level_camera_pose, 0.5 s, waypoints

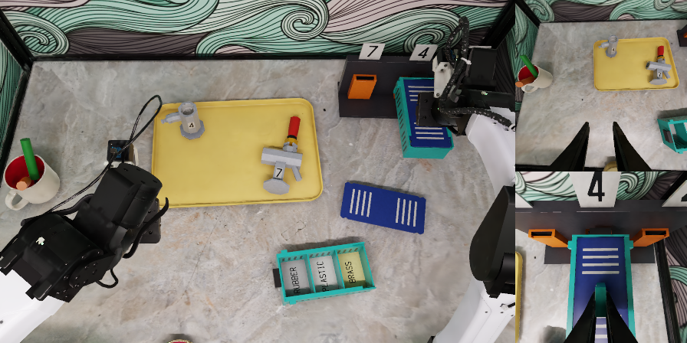R 362 779 515, 2 83 55, 100 0 -3, 12. L -190 662 255, -2 80 60, 100 1 2, 35. Camera 901, 0 90 43, 100 0 0
R590695379502583555600500497012 L452666314498580560600501502035

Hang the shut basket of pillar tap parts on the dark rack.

R589695378501583555600500498000 L453666314498580560600501502035
